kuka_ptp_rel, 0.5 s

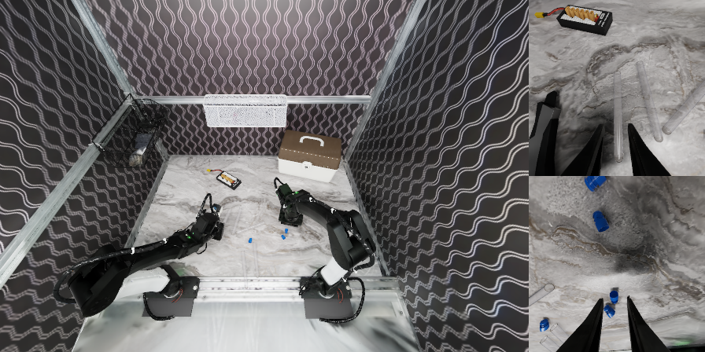R joints 28 93 59 -50 3 40, 261 -174 51, 10 0 -99, -21 -98 -2, 31. L joints -40 69 21 2 -15 -15, 256 151 51, 67 -21 -71, -30 -95 0, 31. Camera -135 -57 891, 63 0 -78, 0 -100 0

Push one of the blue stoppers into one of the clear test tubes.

R: PTP_REL {A1 0.56, A2 0.73, A3 0.15, A4 0.05, A5 -0.59, A6 0.55}
R: GRIP(29.8)
L: PTP_REL {A1 -0.55, A2 0.57, A3 0.18, A4 -0.33, A5 -0.09, A6 -0.62}
L: GRIP(30.1)
